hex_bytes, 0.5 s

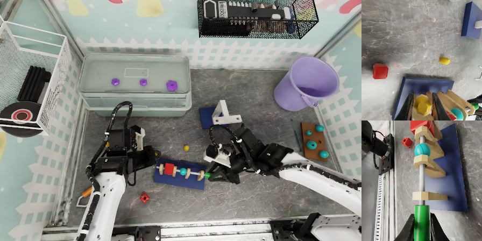R 157 664 75, -70 66 -29, 13 51 85, 19. L -52 666 149, 51 79 33, 80 -58 16, 21. Camera 750, 6 91 40, 100 -7 0

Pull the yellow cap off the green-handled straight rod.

800800800800800800FFF96D9379D98D6970C5BFFF
